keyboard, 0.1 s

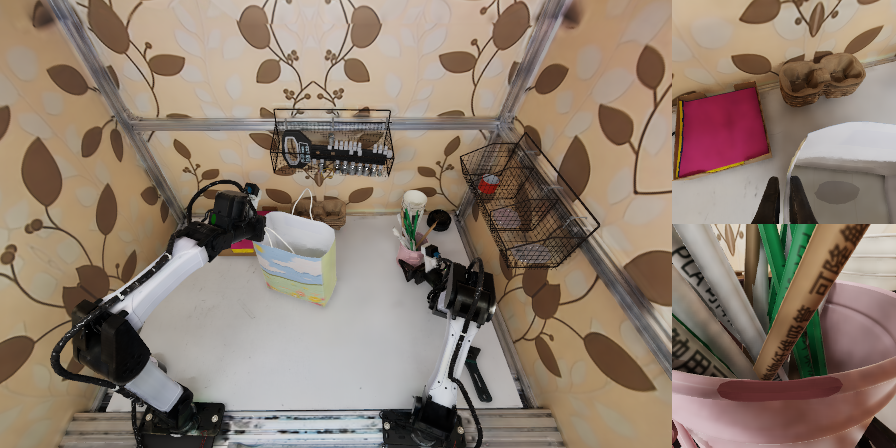R 265 861 616, -51 10 85, 86 2 51, 90. L -225 640 581, 19 63 75, 97 1 -25, 5. Camera 898, 0 74 67, 100 0 0

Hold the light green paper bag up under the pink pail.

R> a1 r6 s1 l1 x5 L> d1 r6 s1 e1 x5
